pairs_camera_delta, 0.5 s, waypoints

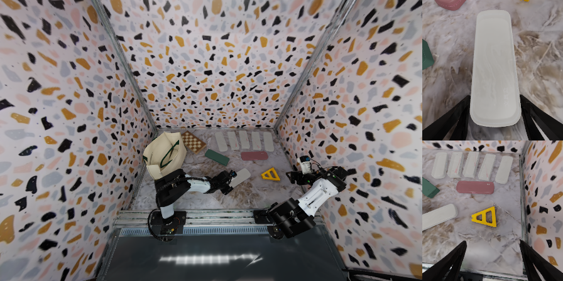R 485 191 737, -8 -3 100, 99 -7 8, 88. L 117 298 877, 54 23 81, 52 67 -54, 74. Camera 885, 1 -64 -77

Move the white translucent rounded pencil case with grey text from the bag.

R: position x=+0 y=+0 z=+0 rotation rx=+0.1 ry=-0.1 rz=+0.0 grip=+1 | L: position x=+2 y=-3 z=-1 rotation rx=+0.2 ry=+0.6 rz=-0.5 grip=+16
